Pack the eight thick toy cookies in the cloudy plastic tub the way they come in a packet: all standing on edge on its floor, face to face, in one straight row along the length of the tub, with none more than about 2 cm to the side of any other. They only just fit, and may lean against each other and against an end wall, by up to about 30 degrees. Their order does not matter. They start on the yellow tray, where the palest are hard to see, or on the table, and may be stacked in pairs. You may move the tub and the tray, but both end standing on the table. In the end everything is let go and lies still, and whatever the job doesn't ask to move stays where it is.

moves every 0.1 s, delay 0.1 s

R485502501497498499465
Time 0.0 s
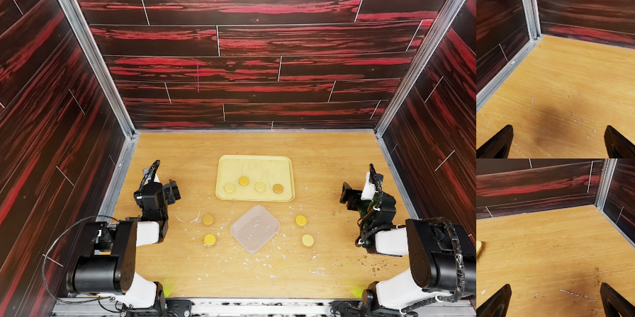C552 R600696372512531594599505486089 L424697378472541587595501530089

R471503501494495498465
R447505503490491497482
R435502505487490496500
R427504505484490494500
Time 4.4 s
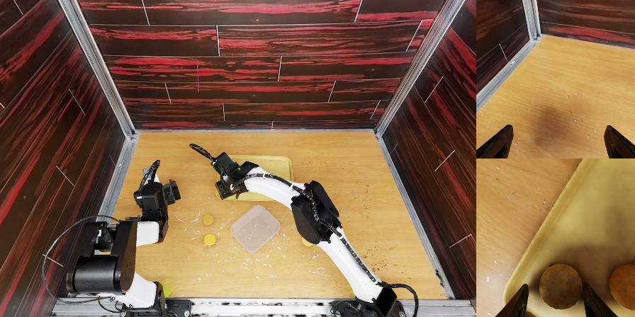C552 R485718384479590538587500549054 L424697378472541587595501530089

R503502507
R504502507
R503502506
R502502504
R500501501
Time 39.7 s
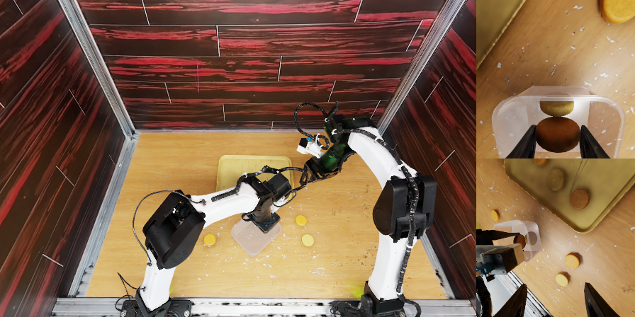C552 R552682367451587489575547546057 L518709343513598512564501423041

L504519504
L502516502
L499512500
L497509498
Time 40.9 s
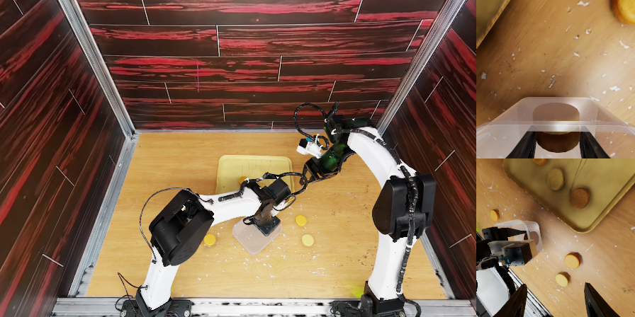C552 R552682367452587489575548546057 L519715344514598513564501423041

L500501499500500500514
L500501499500500500511
L500500499500500500507
hold
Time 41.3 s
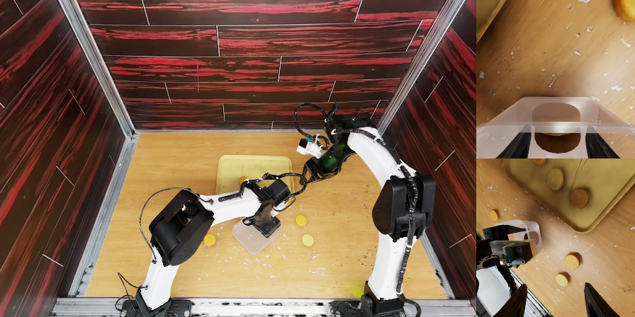C552 R552682367452587489575548546057 L519716344514598513565501424052

hold
hold
L500486500
L499474500
L497454500
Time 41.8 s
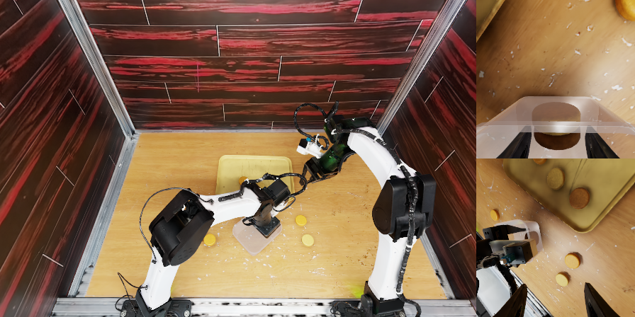C552 R552682367452587489575548546057 L518716344513598512565501424052

L497436501
R489493495502501499500 L476434503507502491500
R479486491503502497500 L454441504511504486500
R460476483506506495500 L432457506513506483512
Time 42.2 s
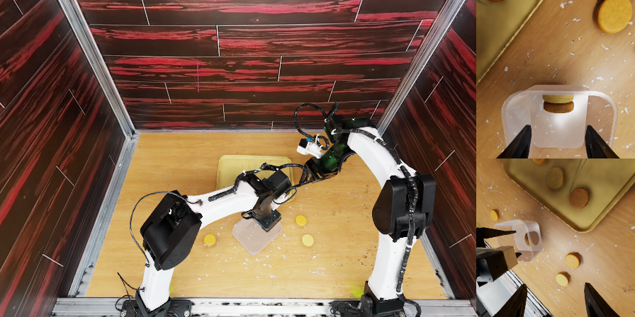C552 R552682367452587489575548545057 L516703344517597515565500424052

R444466475509507493500 L429467512515508481512
R433464470512510491500 L437472516518511478508
R431468472514514490500 L442473515520513476500
R432484475513517490500 L445470515522515475500
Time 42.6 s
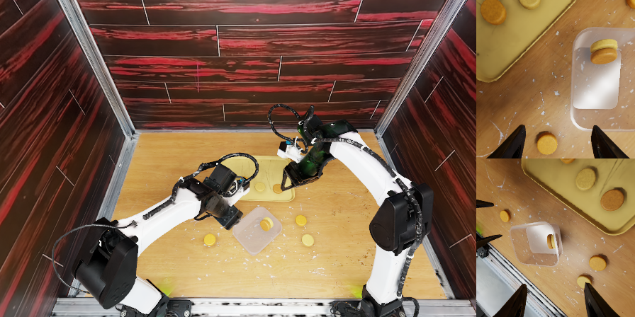C552 R532675357459591493579539548057 L487695347531592525566497425064

R432496479514520490500 L447469515523517476500
R434508483515521491500 L448468513524519476500
R434516486516521492500 L448469510524520476500
R435531491515520492500 L450469506525520477500
